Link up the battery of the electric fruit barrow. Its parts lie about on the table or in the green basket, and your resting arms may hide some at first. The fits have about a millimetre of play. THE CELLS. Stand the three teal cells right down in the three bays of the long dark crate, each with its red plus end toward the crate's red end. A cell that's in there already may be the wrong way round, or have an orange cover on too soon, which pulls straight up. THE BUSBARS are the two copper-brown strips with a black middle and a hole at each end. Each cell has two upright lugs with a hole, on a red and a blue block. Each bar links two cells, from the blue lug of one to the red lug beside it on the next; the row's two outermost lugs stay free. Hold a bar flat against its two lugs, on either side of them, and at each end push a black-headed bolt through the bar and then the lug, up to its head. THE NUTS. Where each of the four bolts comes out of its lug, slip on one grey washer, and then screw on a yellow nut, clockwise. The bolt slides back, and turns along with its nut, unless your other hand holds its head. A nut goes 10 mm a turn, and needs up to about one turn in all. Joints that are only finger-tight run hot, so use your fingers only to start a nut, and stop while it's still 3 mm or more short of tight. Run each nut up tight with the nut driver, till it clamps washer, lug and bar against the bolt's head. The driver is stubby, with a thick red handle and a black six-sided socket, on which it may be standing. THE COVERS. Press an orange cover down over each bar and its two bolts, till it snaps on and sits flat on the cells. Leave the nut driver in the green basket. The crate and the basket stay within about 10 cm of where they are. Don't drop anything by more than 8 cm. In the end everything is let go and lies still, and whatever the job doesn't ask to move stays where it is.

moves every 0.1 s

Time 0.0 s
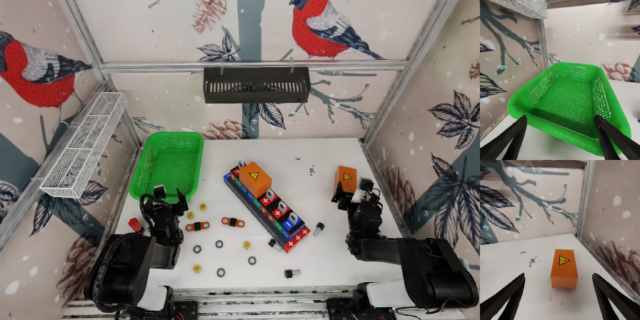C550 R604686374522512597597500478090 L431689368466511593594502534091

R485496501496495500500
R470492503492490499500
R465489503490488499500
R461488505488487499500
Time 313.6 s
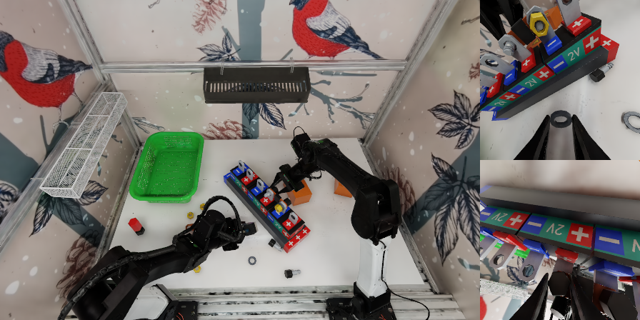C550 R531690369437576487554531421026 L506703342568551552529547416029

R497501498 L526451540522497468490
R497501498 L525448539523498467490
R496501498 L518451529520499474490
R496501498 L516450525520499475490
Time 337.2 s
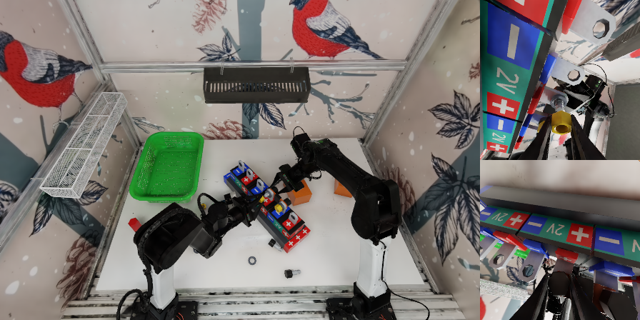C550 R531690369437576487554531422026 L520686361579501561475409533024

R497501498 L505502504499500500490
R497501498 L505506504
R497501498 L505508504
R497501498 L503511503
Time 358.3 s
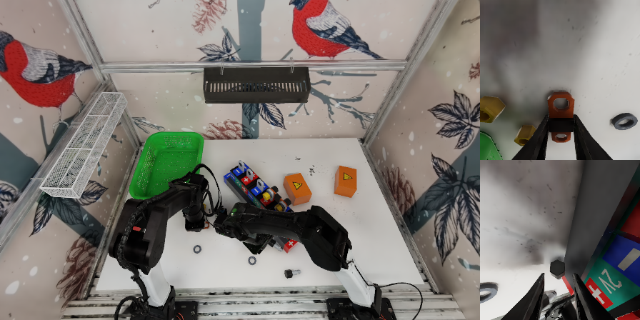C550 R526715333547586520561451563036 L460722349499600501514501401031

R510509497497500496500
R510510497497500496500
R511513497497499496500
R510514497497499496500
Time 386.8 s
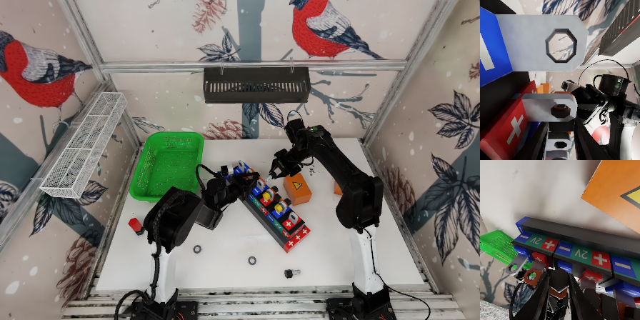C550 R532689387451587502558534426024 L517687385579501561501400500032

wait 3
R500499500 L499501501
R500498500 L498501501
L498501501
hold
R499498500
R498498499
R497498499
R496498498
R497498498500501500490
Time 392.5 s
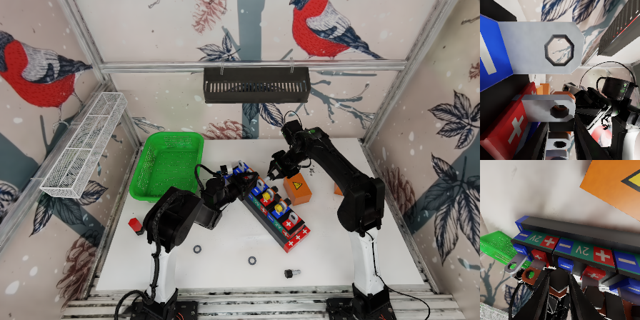C550 R530688385453588505557535425024 L516687385579500561500400500032

R480499486497500502490 L499502501
R479500485497499502490 L499502501
R500500500500500500490
R500500500500500500490
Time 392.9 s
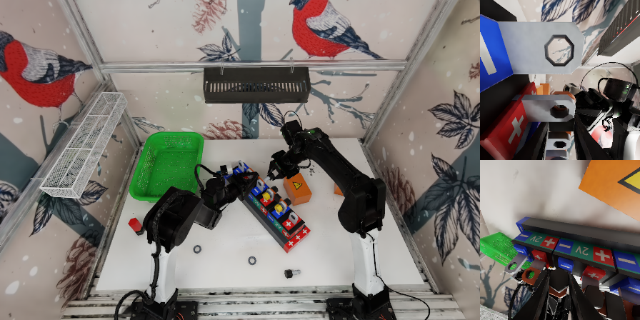C550 R530688385455589507556534425024 L516687385579500561500400500032

R499500500
hold
R501499501 L501501500
R504498502 L503501500
R503498502 L502501500
R503497502 L502500501
R507500504 L502500499
R508501504 L503501498
R508502504 L503503498
R508504504 L503504498
R506505504 L501505500
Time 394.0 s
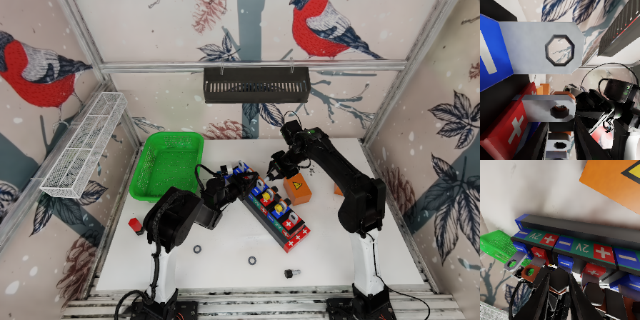C550 R529687384453588505556534424024 L517687385579500561500400500032

R505506505 L499506501
R504504506 L498505502
R502504506 L498504503
R502502506 L500503501
R503500506 L500501501
R504501506 L502502499
R505502505 L504502498
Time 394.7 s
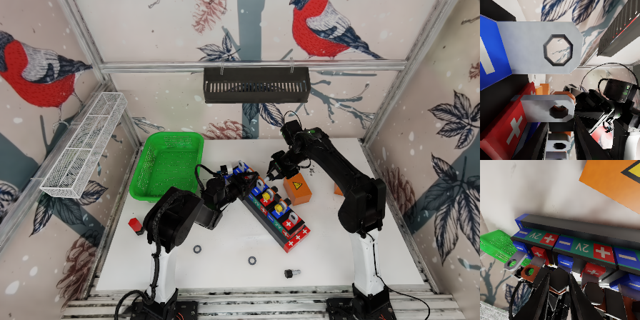C550 R529687384453588505556534425024 L517687385579500561500400500032

R505502505 L504503498
R505502505 L503503499
R505502505 L501503500
R505502505 L501503500
R505502505 L501503500
R505502505 L501503500
R505502505 L501503500
R505502505 L501503500
R505502505 L501503500
R504502505 L501503500
R504502505 L501503500
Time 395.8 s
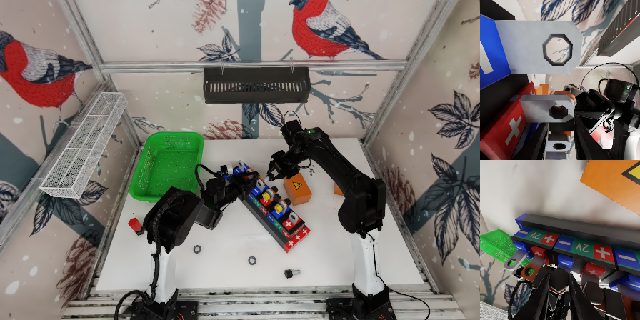C550 R529687384453588505557534425024 L517687385579500561500400499032

R504502504 L501503500
R503503504 L500503500
R503503504 L500503500
R502503504 L500503500
R502503503 L500503500
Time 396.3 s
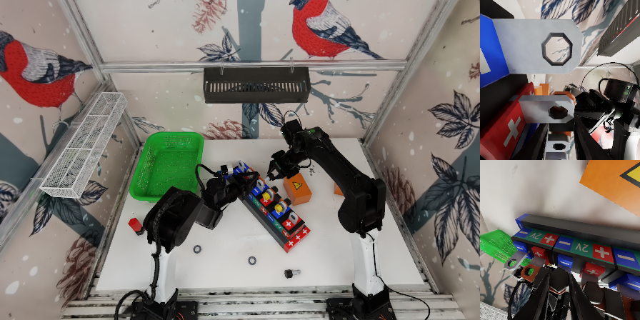C550 R529687384453588505557534425024 L517687385579500561500400500032

R501502503 L500503500
R501502502 L500502500
R501502502 L500502500
R500502502 L500502499
R500501502
R500501502
R501501502
R501501502
hold
R498501499
R496501497
R495501496
R495501496
R494501495
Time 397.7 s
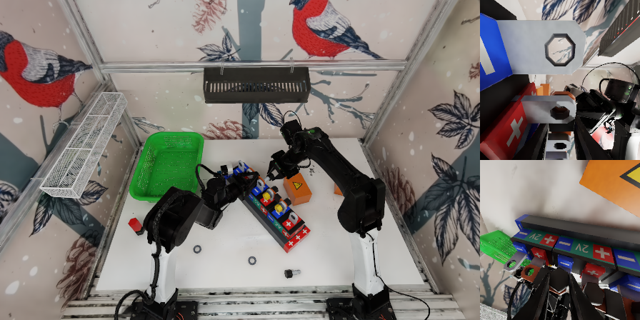C550 R529687384454589505557534425024 L517687386579501561501400500032

R493501494
R492501492498504500490
R491500491496507500490
R492499491501500500490
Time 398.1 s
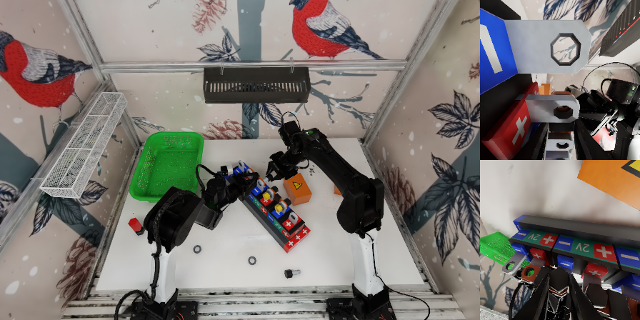C550 R528688383455589505555532423024 L517688385579501561501400501032

R491498491506490499490 L500498500
R489498490503496500490 L500498500
R488498489497505501490 L500497500
R486498487498503501490 L500498501
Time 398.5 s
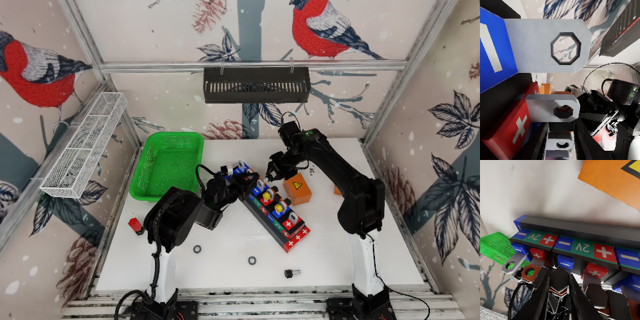C550 R528688383455589506555533424024 L517688385579501561501400501032

R485498487501497501490 L500498501
R500500500500500500490 L500498501
L500498501
L500498501
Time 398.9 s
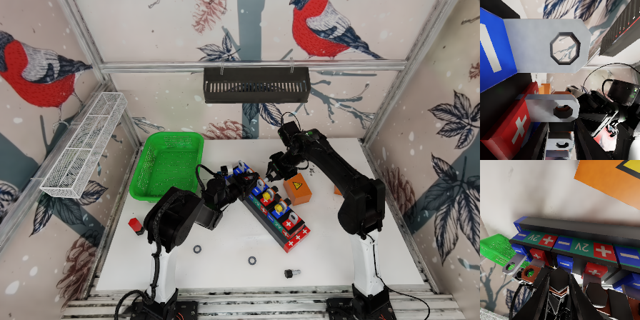C550 R528688383456589507554532422024 L517688385579501561501400500032

L500498501
R497499497 L500498501
R495499496
R494499494498503500490
R492498493496507501490
R491498492499503500490
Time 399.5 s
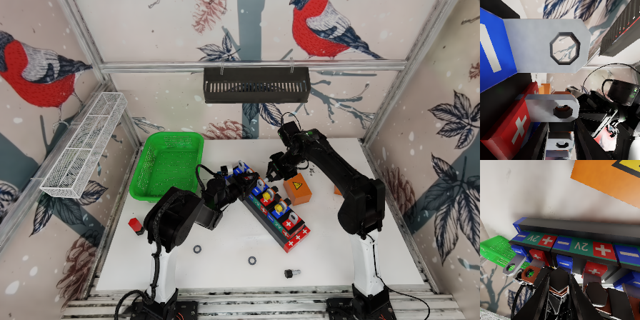C550 R528688383456590506551531420024 L517688385579501561501400500032

R490498492502497500490
R489498492505491500490
R488498491507488500490
R487498490504493500490
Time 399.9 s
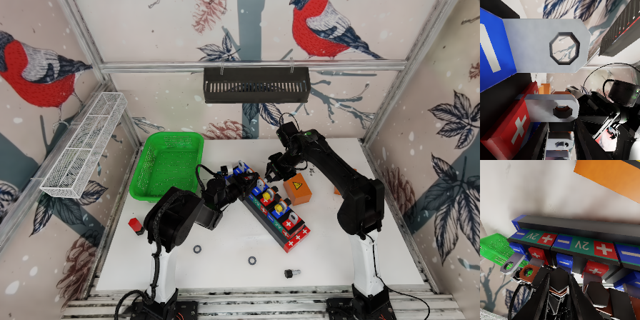C550 R527688382456590506554532422024 L517688385579501561501400500032

R490498491501500500490
R492498491497506500490
R493498492496509501490
R495498493499504500490
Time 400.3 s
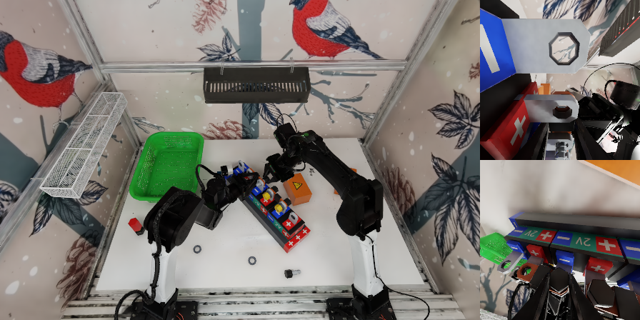C550 R525688381456589505552530420024 L517688385579501561501400500032

R495498493503498500490
R496498496504496500490
R499498498504497500490
R500498499503498500490
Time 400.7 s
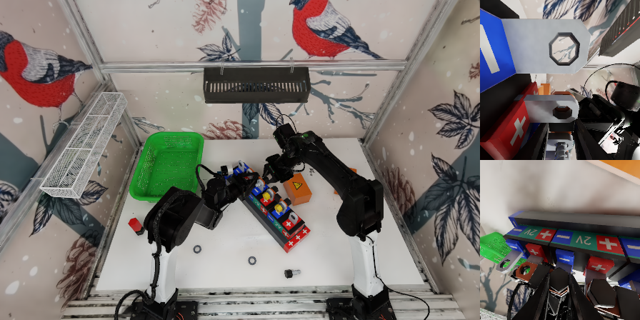C550 R524688380455589505552531421024 L517688385579501561501400500032

R501498499503499500490
R501499499
R501498499
R501498499503499499490
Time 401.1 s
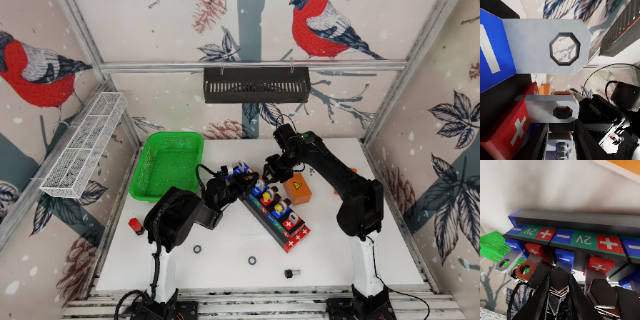C550 R524688380455589505553531421024 L517688385579501561501400501032

R501498499503499499490
R501498499
R501498499
R501498499
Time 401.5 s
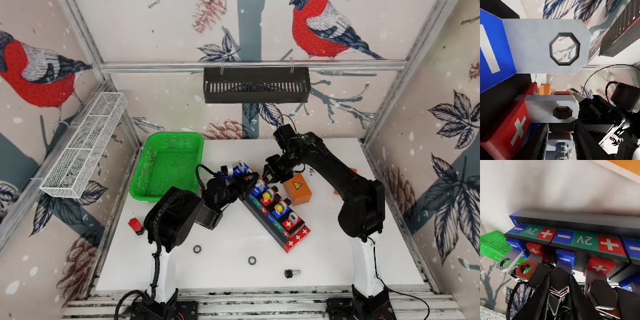C550 R524688380455589506553533422024 L517688385579501561501400500032

R501498499
R502499499
R502499499
R501499499
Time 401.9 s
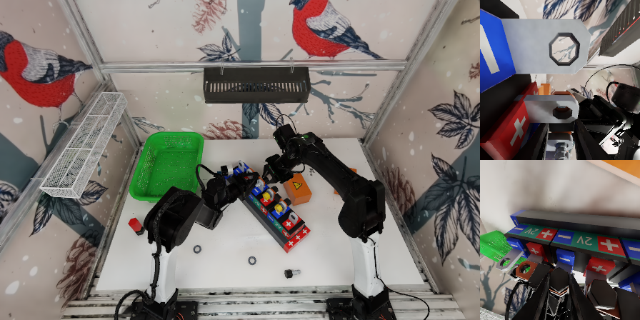C550 R524688380455589507554533422024 L517688385579501561501400500032

hold
hold
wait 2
R498499497498502500490 L500499500500500500517
R496499496498503500490 L500499500500500500517
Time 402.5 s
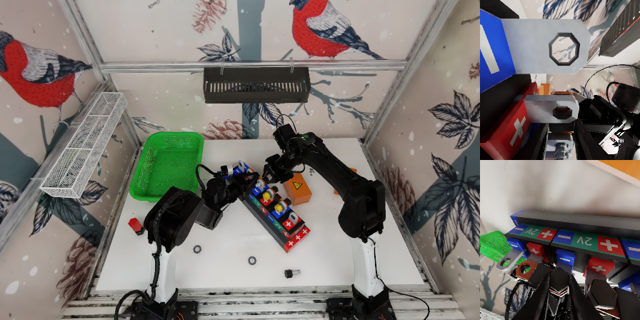C550 R524688380455589507554533422024 L517688385579501561501400500032

R495499496498504500490 L500499500500500500515
R495499496500499500490 L499506499
R495500496502495500490 L499506499
R495500495500497501490 L499506499
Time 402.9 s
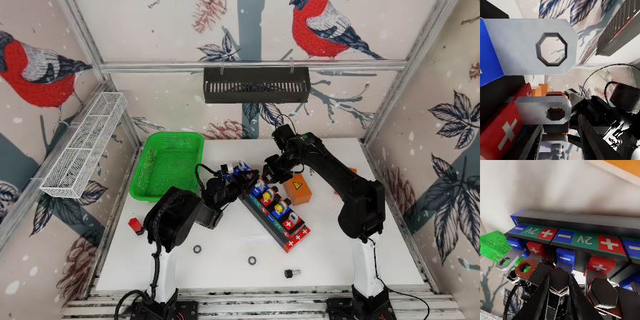C550 R524688380456590508554533423024 L517686386579499561500400498047

R495500495499500501490 L499506499
R495500495 L499506499
R495500495 L499506499
R495500495 L499506499
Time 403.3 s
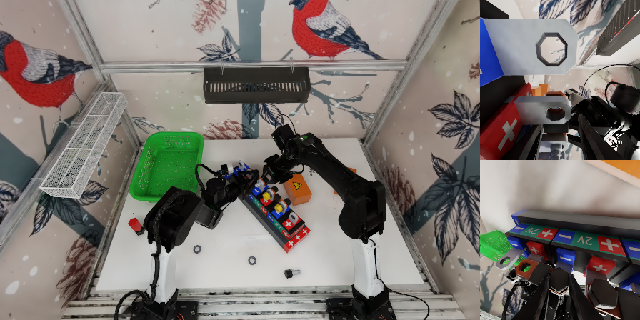C550 R524688380457590509554534423024 L517686386579499561500400498047

R495500495497500501490 L499506499
R495500496 L499505499
R495500496 L499505499
R495500496 L500505499
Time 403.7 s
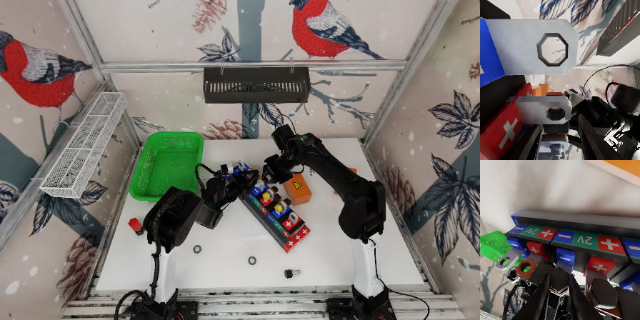C550 R524688380457590509554533422024 L517686386579499561500400499047

R495500496 L500505499
R496500497 L500505499
R496500497 L500505500
R496500497 L500505500
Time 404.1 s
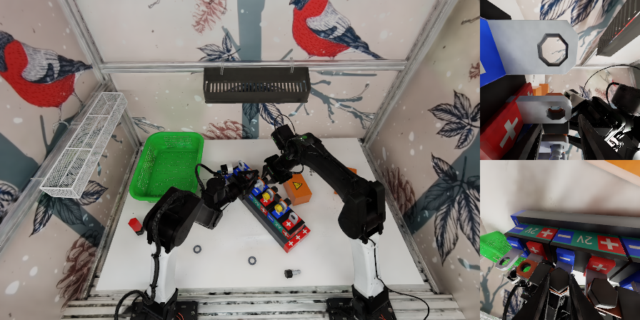C550 R524688380457590509554533422024 L517686386579500561500400499047

R496500497 L500505500
R496500497 L500505500
R497500497 L500505500
R497500498 L500505500
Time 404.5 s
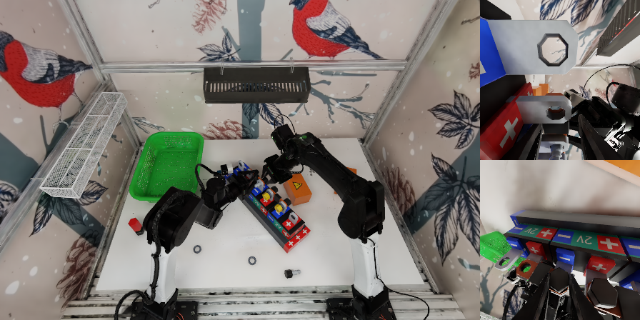C550 R524688380457590508554533422024 L517686386579500561500400499047

R497500498 L493505494
R497500498 L485505488
R497501498 L481505482
R498501499 L480503481
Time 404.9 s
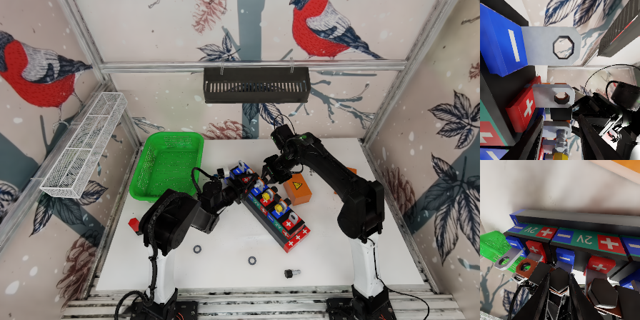C550 R523688380457590508554532422024 L513689382578503562502400502046

R498501499 L481500481
R498501499 L483492480504503499500
R498501499 L484487480504502500500
R498501499 L483487481504501502500
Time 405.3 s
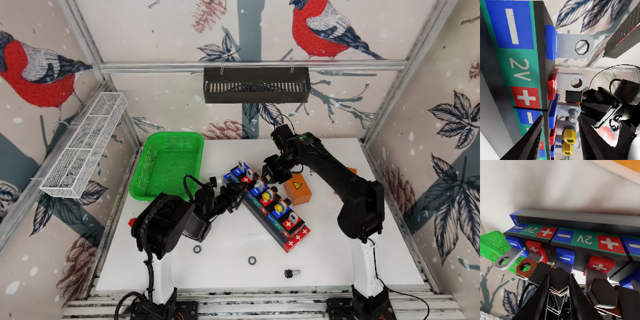C550 R523688380457590508554532422024 L506694375577510563505401509046

R498501499 L482486480504499508500
R498501499 L480482481505497512500
R498501499 L478485480503496517500
R498501499 L477493482501495521500
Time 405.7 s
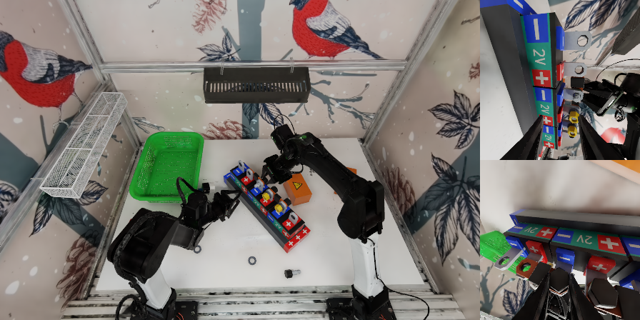C550 R523688380457590508554532422024 L499693366574522563519403512046

R498501499 L476503483498496524500
R498501499 L475510482495497526500
R498501499 L475513481493499526500
R498501499 L474513480493500527500
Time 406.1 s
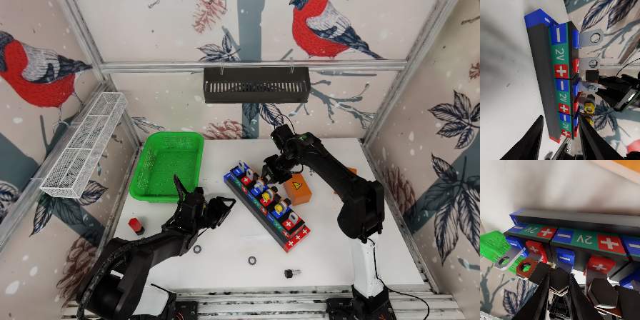C550 R523688380457590508554532422024 L492697358564546561543412521046

R498501499 L475510482493501526500
R498501499 L476504485494503526500
R498501499 L477501486495505525500
R498501499 L478500486495506524500
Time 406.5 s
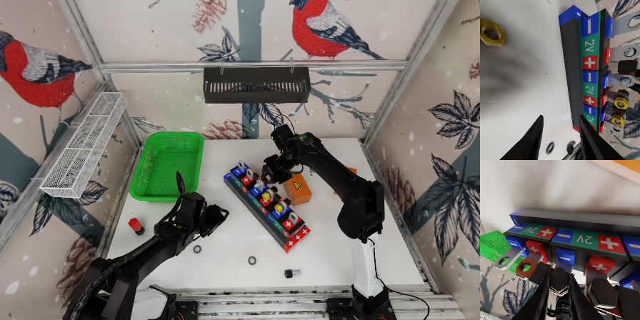C550 R523688380457590508554532422024 L485703350551569551565430529046

R498501499 L478500485495507524500
R498501499 L478499486495509523500
R498501499 L479498487495510522500
R498501499 L480497487495511521500
